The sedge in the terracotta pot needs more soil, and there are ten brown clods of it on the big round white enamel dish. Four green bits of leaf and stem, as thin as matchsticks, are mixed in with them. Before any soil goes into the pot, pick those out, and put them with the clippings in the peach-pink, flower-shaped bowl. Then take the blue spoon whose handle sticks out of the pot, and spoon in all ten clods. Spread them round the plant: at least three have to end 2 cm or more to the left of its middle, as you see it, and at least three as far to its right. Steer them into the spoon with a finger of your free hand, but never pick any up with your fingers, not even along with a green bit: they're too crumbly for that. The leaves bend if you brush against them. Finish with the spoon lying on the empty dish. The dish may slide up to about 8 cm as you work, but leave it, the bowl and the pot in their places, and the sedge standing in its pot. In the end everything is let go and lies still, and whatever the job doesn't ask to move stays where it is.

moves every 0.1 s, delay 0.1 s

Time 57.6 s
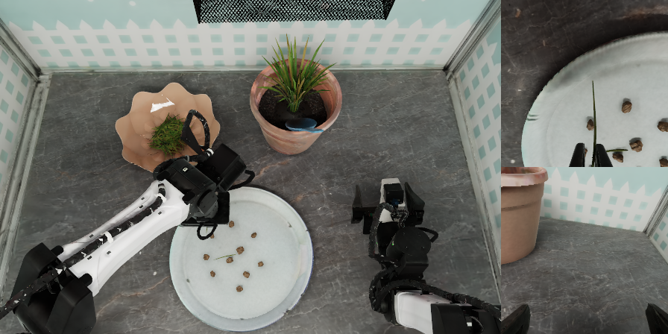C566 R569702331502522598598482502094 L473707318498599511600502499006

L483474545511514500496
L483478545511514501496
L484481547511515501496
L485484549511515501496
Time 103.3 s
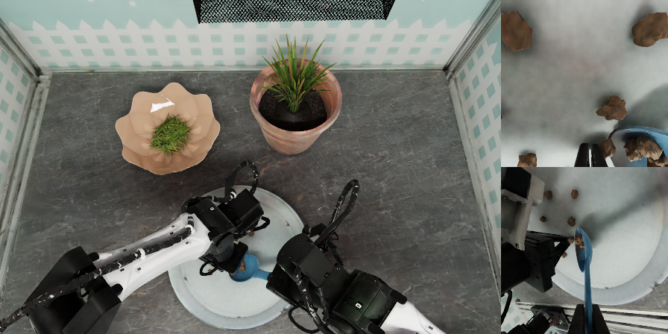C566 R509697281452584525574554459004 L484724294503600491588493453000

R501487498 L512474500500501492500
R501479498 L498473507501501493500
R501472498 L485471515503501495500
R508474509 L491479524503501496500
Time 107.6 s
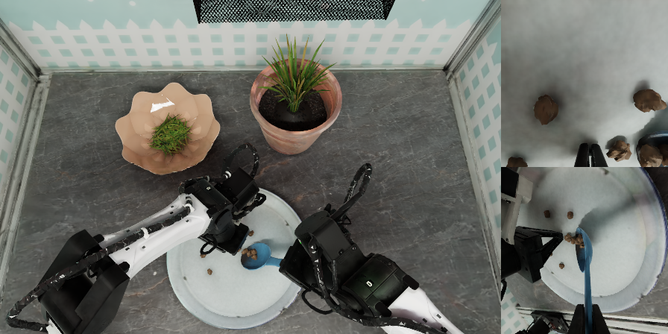C566 R515696287454585525574553458004 L485726304510599491587487452000

R503510497 L499501502
R502508497 L512501495
R501507498 L525501487
R502507497 L534500483
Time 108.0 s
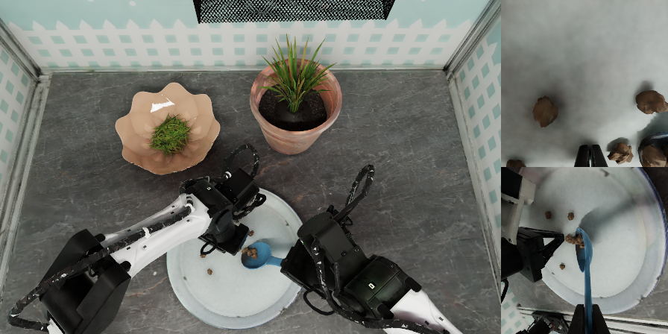C566 R515696287453585525574553458004 L486726304510599490587487452000

R501505498 L532496484
R499502498 L523493489
R498501500 L517489493
R498501500 L518486492
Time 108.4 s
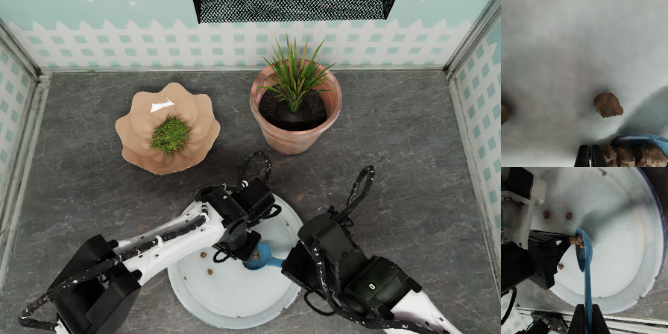C566 R515697287454585525574553458004 L491726301507599492588490453000

R498501500 L518483493499501496500
R498501500 L517482494499501496500
R498501500 L515481496500501496500
L510481499
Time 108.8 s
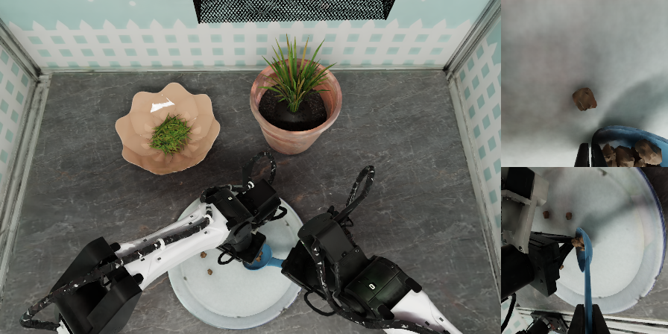C566 R515697287454585525574553458004 L494723299509599491587488452000

R500495500 L502479502
R501489500 L497476505
R502481499 L486474511
R502477498 L480473516502500497500
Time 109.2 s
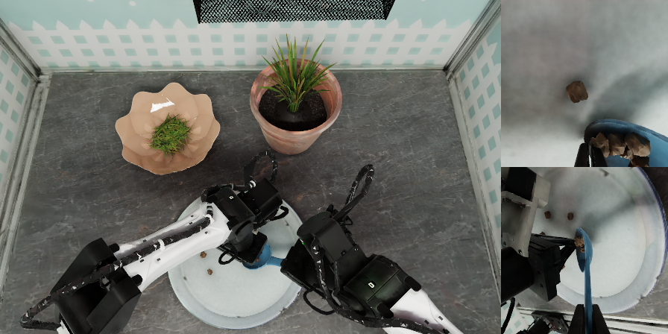C566 R515695287454585525574553458004 L493722299507599489587488452000

R502482498 L482473517503500497500
R504487495 L485485512503500498500
R506494492 L491496504503502498500
R507496491 L494498501503502498500
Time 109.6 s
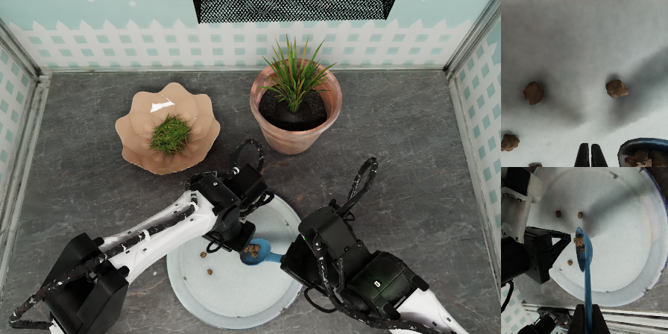C566 R515691287454585525574553458004 L488721303508599488588487454000

R505500494 L498499503504502498500
R504503496 L503496506505501496500
R503507496 L504496507505501496500
R503507496 L503495506505501497500
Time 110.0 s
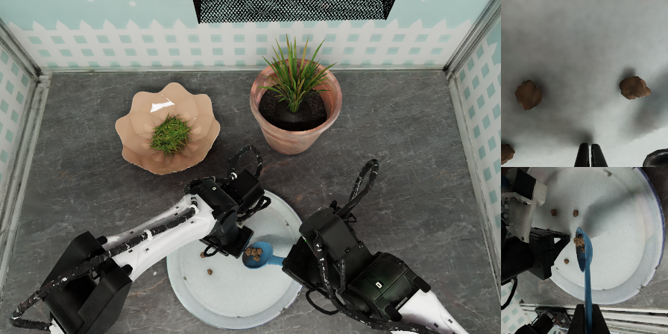C566 R516692286454586524574552457004 L487725302508599488587487453000

R503508497 L503494505504501497500
R502507499 L502496505504500498500
R502508499 L502498504503500498500
R501509498 L502499504503500498500
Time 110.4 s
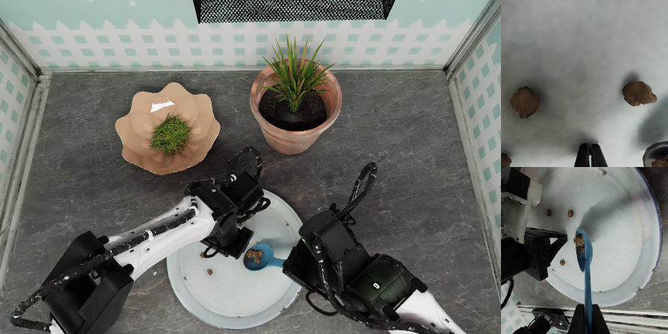C566 R516694286455586524574551457004 L487726302509599488587487453000

R501507498 L501499504503500498500
R501504499 L501498504503500499500
R501501499 L501498504503500499500
L501498504
